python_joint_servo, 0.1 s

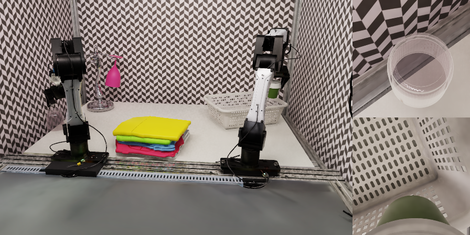R joints -20 123 127 -78 -5 -17, 448 -454 196, 27 -3 -96, -4 -100 2, 67. L joints 26 66 42 -26 -19 -21, 255 491 145, 39 56 -73, 81 -59 -1, 88. Camera -955 -148 541, 93 10 -34, 10 -99 0
right.servo_j([-0.344, 2.143, 2.218, -1.362, -0.080, -0.304])
right.gripper.move(0.067)
left.servo_j([0.451, 1.151, 0.735, -0.457, -0.337, -0.359])
left.gripper.move(0.088)

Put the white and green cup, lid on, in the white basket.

right.servo_j([-0.303, 2.279, 2.358, -1.399, -0.100, -0.351])
right.gripper.move(0.066)
left.gripper.move(0.089)
